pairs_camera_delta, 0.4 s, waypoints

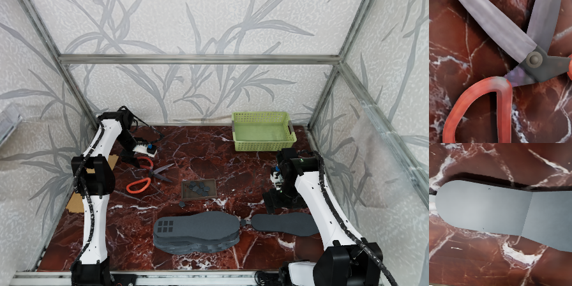R 227 222 778, -1 65 76, 99 -11 10, 85. L -327 72 1017, 26 66 71, -25 75 -61, 72. Camera 888, 0 -64 -76

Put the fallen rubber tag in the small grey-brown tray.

R: position x=+19 y=+9 z=+13 rotation rx=-0.5 ry=+3.6 rz=+3.5 grip=+1 | L: position x=-1 y=+3 z=+0 rotation rx=-0.7 ry=+0.3 rz=+0.4 grip=+1
